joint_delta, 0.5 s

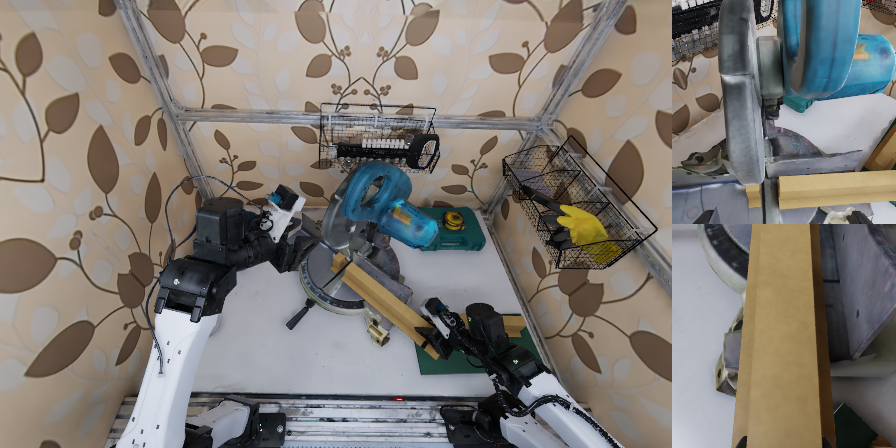R joints 23 41 26 -25 -19 -16, 209 -155 135, 54 58 -61, 74 -68 0, 30. L joints -14 71 101 -57 32 15, 280 145 447, 61 -70 -37, -75 -66 1, 60. Camera -92 96 909, 65 -2 -76, -1 -100 2

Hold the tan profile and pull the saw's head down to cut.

R563476485492553543480 L504483403565492489509
